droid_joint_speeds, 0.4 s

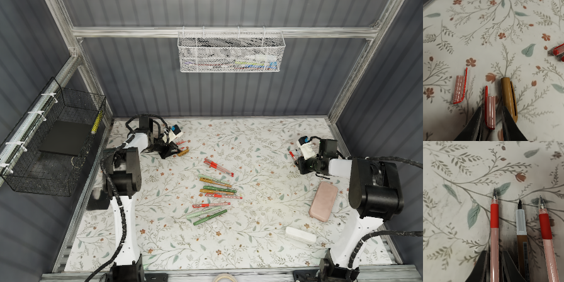R joints -11 112 59 0 -19 -22, 458 -333 14, 62 22 -75, 31 -95 -2, 19. L joints 2 138 104 -32 42 53, 539 213 23, 33 -64 -69, -88 -47 2, 26. Camera -134 61 877, 64 -1 -77, -2 -100 -1

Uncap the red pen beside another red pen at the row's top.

[0.07, -0.22, 0.12, -0.37, -0.03, -0.05, 0.80, 0.01, 0.10, 0.43, -0.55, 0.12, 0.51, 0.71]
